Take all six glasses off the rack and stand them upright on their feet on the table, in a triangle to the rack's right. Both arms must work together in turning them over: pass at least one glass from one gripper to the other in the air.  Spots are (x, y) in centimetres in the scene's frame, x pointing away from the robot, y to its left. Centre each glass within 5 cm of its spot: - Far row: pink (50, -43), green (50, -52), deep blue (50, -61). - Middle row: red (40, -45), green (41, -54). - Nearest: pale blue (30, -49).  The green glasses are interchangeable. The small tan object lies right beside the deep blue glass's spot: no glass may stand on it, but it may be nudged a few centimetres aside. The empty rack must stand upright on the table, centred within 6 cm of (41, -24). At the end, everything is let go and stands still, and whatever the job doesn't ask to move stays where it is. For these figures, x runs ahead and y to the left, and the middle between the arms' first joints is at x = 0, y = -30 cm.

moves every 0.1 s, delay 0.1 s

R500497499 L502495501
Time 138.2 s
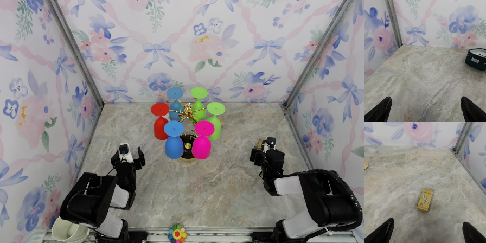C551 R599705371526541587596488476093 L437696367480518596598504520093

R500494498 L503491501500502500500
R500484496500500500467 L507475503500504500500
R500473495501500500467 L511460505500507499500
R499462494502499500483 L517448507498510499500
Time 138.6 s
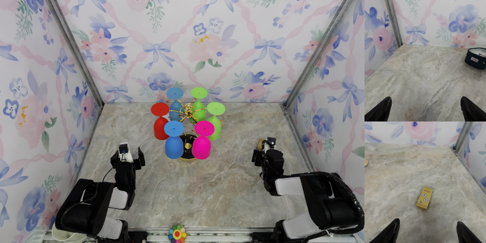C551 R599703369526542587596488476060 L438690367482517597598504518093

R498458493501498501500 L520448507494512500500
R494456493499494502500 L523455503487515501500
R490455494497491502500 L525460499482516501500
R486459493495487503500 L526461495480517501500
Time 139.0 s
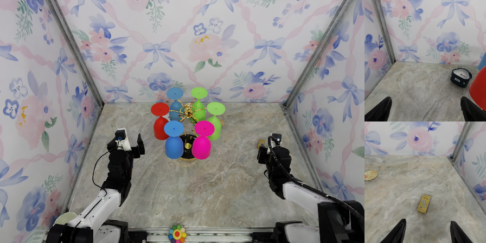C551 R597688367522539589597491480060 L443666370493515599600502506093

R483465492493485503500 L527461492480517500500
R480468490492483503500 L529463490480517500500
R478467490492481504500 L531464488480517500500
R478465490493480504500 L538463488480518500500
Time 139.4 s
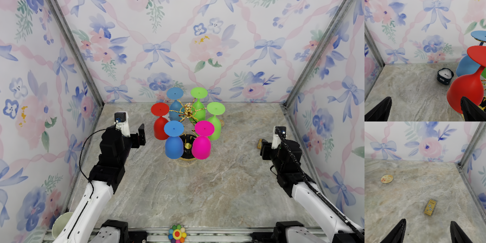C551 R593677365509544589600493494060 L451648369508528596600501491093

R478464490494480505500 L544465489480519501500
R479468490495482504500 L549471489480519502500
R480472489496483504500 L551477489482518503500
R484478491497487503500 L551483489483517505500
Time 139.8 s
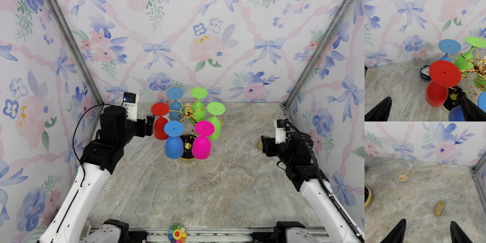C551 R588668364493549587600498510060 L466633369526542587596499472093

R488481492499490502500 L552486490485516506500
R491484495500493502500 L552487492487514506500
R495486497502496501500 L551489494488513506500
R497485499503497501500 L542497501491510505500
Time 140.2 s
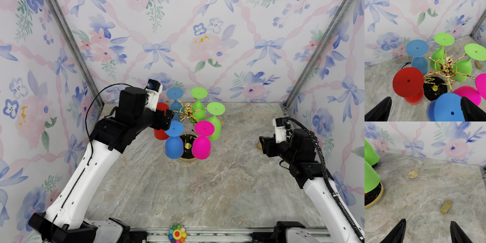C551 R586667362486552584599500517060 L486628368539554575589499454093

R498484500504498500500 L533504507493507505500
R498484500504498500500 L522513512495503503500
R499483501504499500500 L516514516498501502500
R499483501504499500500 L511508513
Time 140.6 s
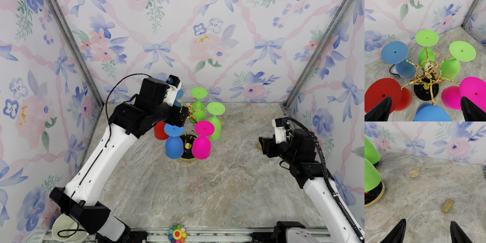C551 R586667362485553584599501517060 L496633372541562567586499448093

R499483501504499500500 L507501512
R499482501505499500500 L505495509504500499500
R499482501505499500500 L504494507504500499500
R499482501505499500500 L503494505503500499500
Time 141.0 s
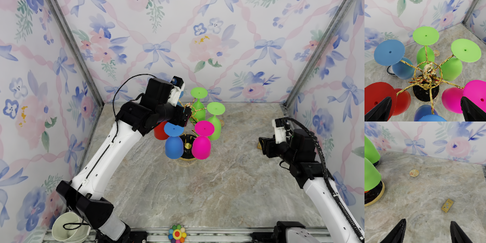C551 R586668362485553584599501517060 L497635374541562567586499448093

R499482501505499500500 L502494504503500499500
R499482501505499500500 L502493504503499499500
R499482501505499500500 L502493504503499499500
R499484501504499500500 L502493504503500499500
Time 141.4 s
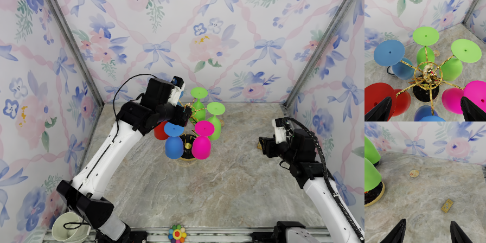C551 R586666362485552584598500517060 L497635374541562567586499448093

R499489501503499501500 L502493504503500499500
R499496501 L502493504503500499500
L502493504503500499500
L502493504503500499500
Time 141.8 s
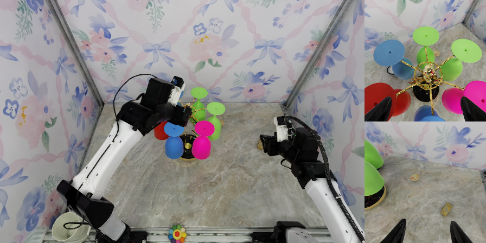C551 R585663362484549586598500518060 L497635374541562567586499448093

L502493504503499499500
L502492504503499499500
L502492503503500499500
L501492503504500499500
L501492503504500499500
L502492503503500499500
L501492503503500499500
L501492503503500499500
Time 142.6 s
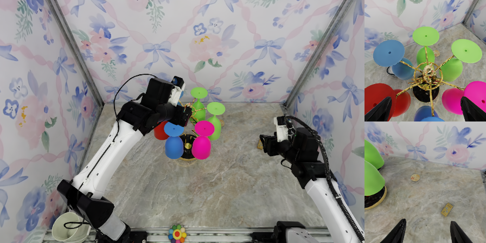C551 R585663362484549586598500518060 L498635374541562567586499448093

L501492503503500499500
L501492503503499499500
L501492503503499499500
L501492503503500499500
L501492503503500499500
L501492503503500499500
L505496506503500499462
L508500509503500499462
L515509516503501499479
L520516521
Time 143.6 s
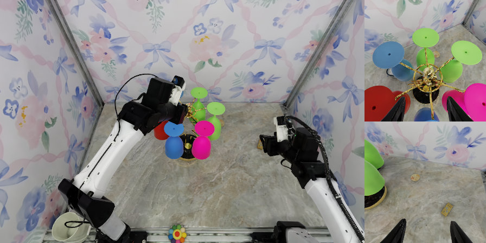C551 R585663362484549585598500518060 L499635376542561567585499448055

L521522525
L520525527
L514520523
L511513519
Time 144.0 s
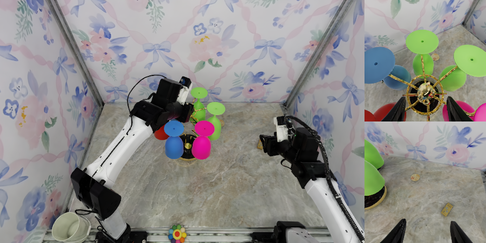C551 R585663362484549585598500518060 L505643383542562566585499447055

L506505511502500499460
L503501506502500499460
L502499504502500500463
L501499503502500500480
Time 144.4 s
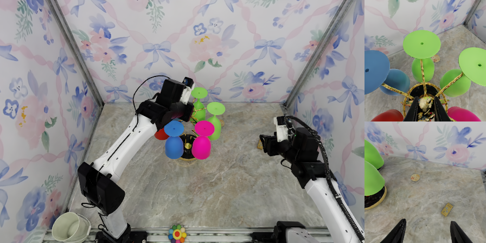C551 R585663362484549586598500518060 L507645385542561567585499447020

L501499503502500500480
L501499503502500500480
L501494502
L500490502
L499478501
L498467500
L495460497
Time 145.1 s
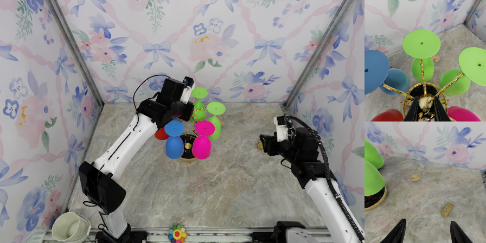C551 R585663362484549586598500518060 L507644386542564565585498447020

L491452492505499499490
L486452487507499497490
L482451484510499496490
L479450482512500495490
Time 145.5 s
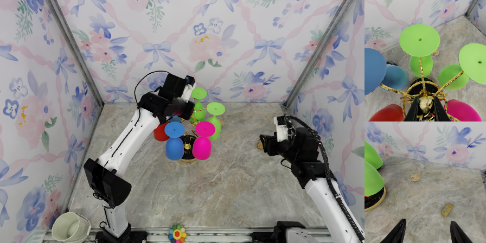C551 R585663362484549586598500518060 L507645384540569560585497447020

L476451476513500495490
L473450474513500495490
L474450474514500495490
L478453479514501495490
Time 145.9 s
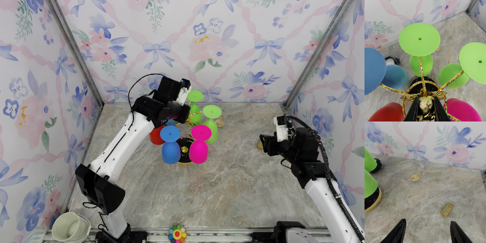C551 R585663362484549586598500518060 L501645378539571559585497448019

L481457483515501494490
L487465489515501494490
L492474494515501494490
L496483499515501495490
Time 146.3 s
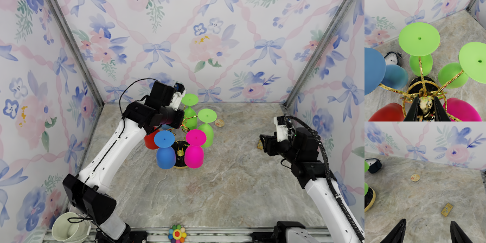C551 R585663362484549586598500518060 L497645373539569560585497448019

L499492503513501495490
L499495505511501497490
L498499505508501499490
L497499504506501501540
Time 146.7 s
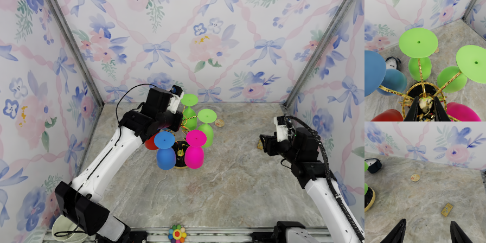C551 R585663362484549586598500518060 L497645374543562565585496447019

L496499501505501502540
L497498499503501502532
L496495498503500501500
L495491496
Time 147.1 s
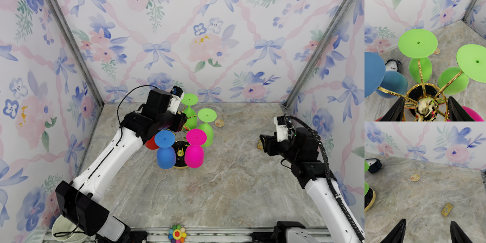C551 R585663362484549586598500518060 L497646375543561566584498446059

L494488494
L491479488
L487469482
L484460477
L483455474503499500500
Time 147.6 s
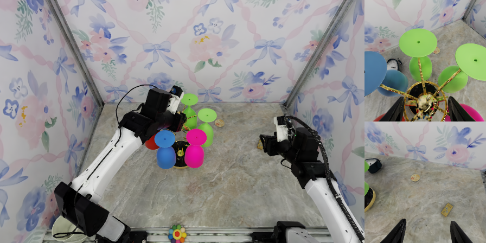C551 R585663362484549586598500518060 L496642373543561566584498446059

L484463476
L486476479
L485489481499502502500
L484496482498505502500
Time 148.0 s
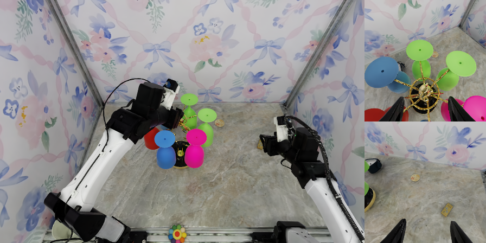C551 R585663362484549586598500518060 L493633369544559568584499446059

L478496476499512502533
L474497470499517501533
L469500459499525500518
L468504451499531499500
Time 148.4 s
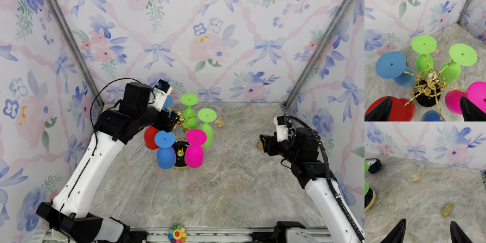C551 R585663362484549586598500518060 L484631365549559564580500440091

L469508445500534497500
L472509440502535495500
L484513443503533493500
L493513448503530492500
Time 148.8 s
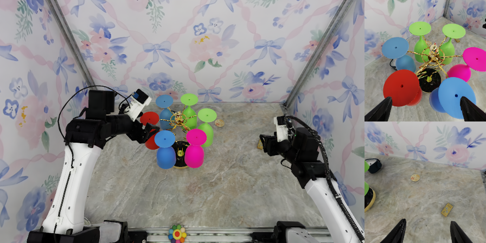C551 R585663362484549586598500518060 L468633354562557554565501424092

L508514461502525492500
L516513472502519493500
L519510481501513494500
L517506487501508495500
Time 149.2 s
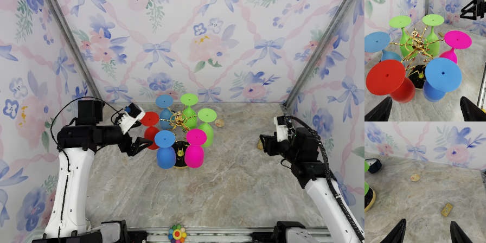C551 R585663362484549586598500518060 L468639347572554543551500414092

L513499491501505495500
L509497492500504496500
L506497492499503496500
L506497491498503496500
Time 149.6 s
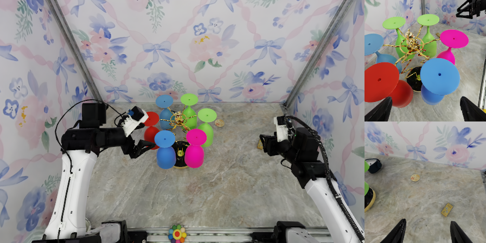C551 R585663362484549586598500518060 L470640348574553542549502413092

L506498490498503496500
L506498490498503496500
L506498490498503496500
L506498490498503496500
L506498490497503496500
L506498490497503496500
L506498490497503496500
L506498490497503496500
L506498490497503496500
L506499490497502496500
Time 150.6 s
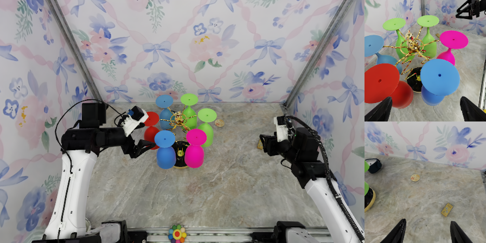C551 R585663362484549586598500518060 L471639347575552542548502412092

L504500491498502497500
L502501493
L501502495
L500503497
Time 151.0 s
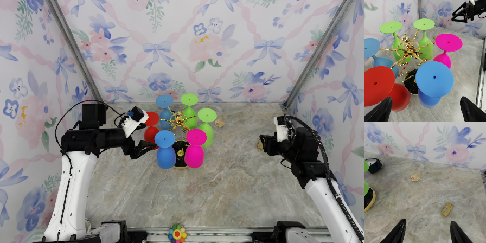C551 R585663362484549586598500518060 L472638346576550541546501411092

L500503497
L500503497
L500504497
L500504497
L500504497
L500503497
L500503497
L500502497
L500502497
L503504498
L506506498
L514509499
L518510502
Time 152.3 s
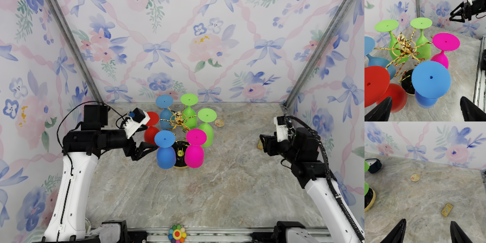C551 R585663362484549586598500518060 L474640344578550537544498410092

L520512507501497501500
L519513513502495502500
L516513519502494503500
L514512522503494503500
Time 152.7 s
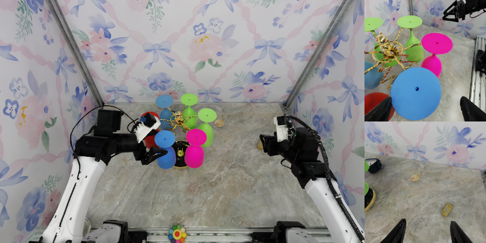C551 R585663362484549586598500518060 L483645343579550534541496409092

L509509521503494502500
L505508520503494502500
L501505517502494502500
L498503514503494502500
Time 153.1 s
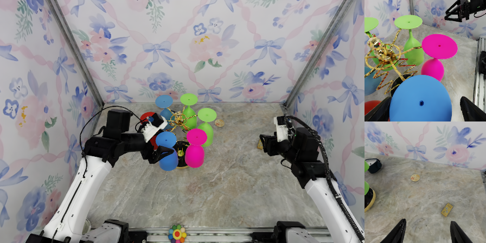C551 R585663362484549586598500518060 L487647346579550535543496410092

L497503512502495502500
L497503510502496502500
L497502509502496502500
L497502509502496502500
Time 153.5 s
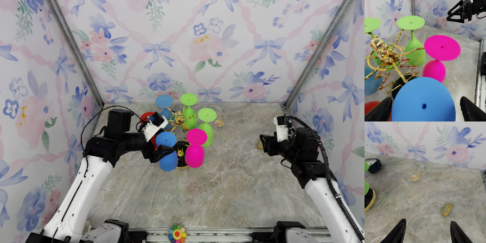C551 R585663362484549586598500518060 L487647346579550536544496410092

L497503509502497502500
L497503509502497503500
L497503509502497503500
L497503509502497502500
L497503509502497502500
L497503509502497502500
L497503509502497502500
L497503509502497502500
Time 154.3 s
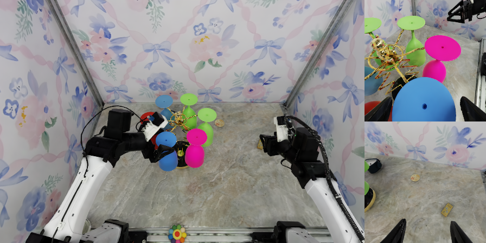C551 R585663362484549586598500518060 L487647347578550537544497410092

L497503508502497502500
L498503506501498502500
L499501503
L499500502
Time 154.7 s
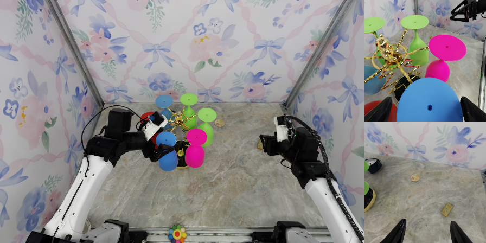C551 R585663362484549586598500518060 L486647348577551539546498411092

hold
hold
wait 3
L500499501501499500473
L500499501501500500473
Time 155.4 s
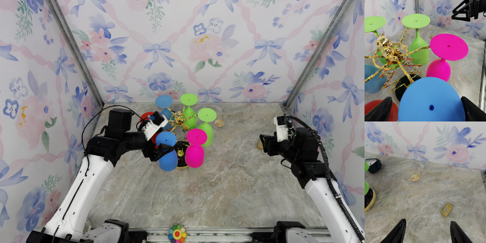C551 R585663362484549586598500518060 L486648348577551539546498411080

L500499501501500500485
L500499500501500500491
L500499500501500500491
L500499500501500500491
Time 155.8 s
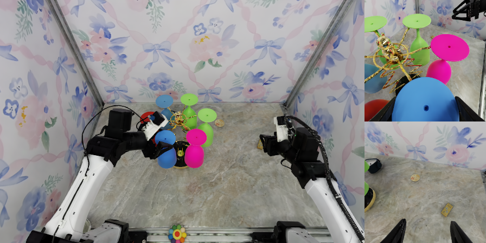C551 R585663362484549586598500518060 L486648348576551539547498411074

L501493499500501499490
L502488497499501498490
L502483499496501497490
L501477500494500496490
L502476500490501495490
L504479497487501493490
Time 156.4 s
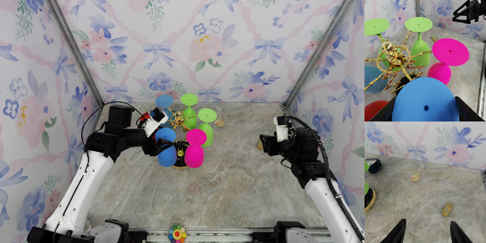C551 R585663362484549586598500518060 L486644350577552538547496412074

L504485498486502493490
L504489498487502494490
L505491500491502495490
L505492501494502496490
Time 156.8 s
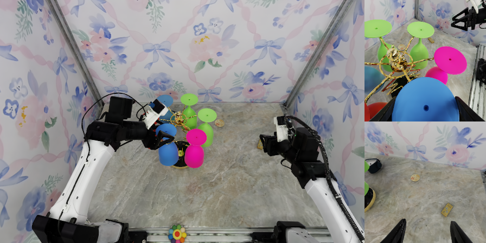C551 R585663362484549586598500518060 L487641353578553533547485413074

L504493500496502496490
L504493499498502497490
L503492496498502497490
L503491495499502497490
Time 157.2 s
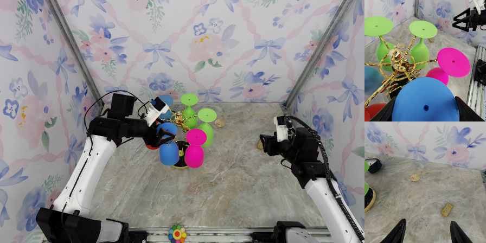C551 R585663362484549586598500518060 L488642354578554532548483414074

L503491495499502497490
L503491495499502497490
L503491495499502497490
L502491496499502497490
L502491496499502497490
L502491495499502497490
L503491495499502496490
L503491495499502496490
L503491495499502497490
L503491495500502497490
L503491495500502497490
L503491495500502497490
L502491495500502497490
L502491495500502497490
L502491495500502497490
L503491495500502497490
L503491495500502497490
L502493496500502497490
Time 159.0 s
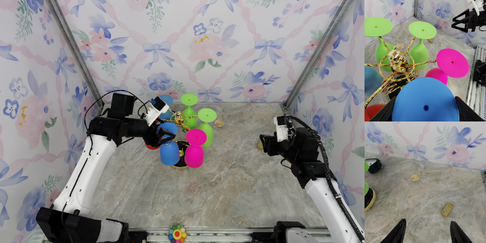C551 R585663362484549586598500518060 L488642354578553531547482414074

L501494496
L501494496
L501495497
L500495497
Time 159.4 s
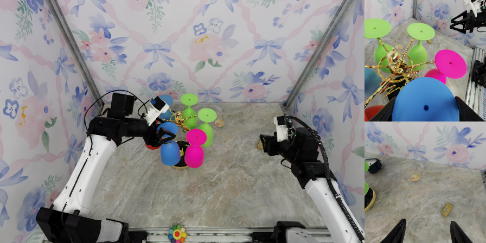C551 R585663362484549586598500518060 L488641354579553531546481413074

L500495497
L500495498
L501495499
L501495501499500499490
L500495503498500499490
L500496505
L500498506498501500490
